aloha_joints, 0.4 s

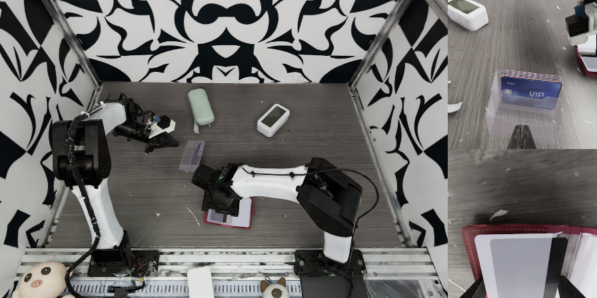R joints 62 111 71 -43 -2 69, 165 26 20, 1 13 -99, -12 -98 -13, 63. L joints 5 120 85 -63 58 101, 367 177 99, -5 -86 -51, -100 5 1, 0. Camera -93 18 839, 51 -1 -86, 0 -100 1
[0.084, 2.101, 1.476, -1.092, 1.020, 1.769, 0.00, 1.084, 1.935, 1.231, -0.744, -0.037, 1.211, 0.70]

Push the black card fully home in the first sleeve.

[0.084, 2.101, 1.476, -1.092, 1.020, 1.769, 0.00, 1.087, 1.954, 1.240, -0.732, -0.040, 1.214, 0.58]
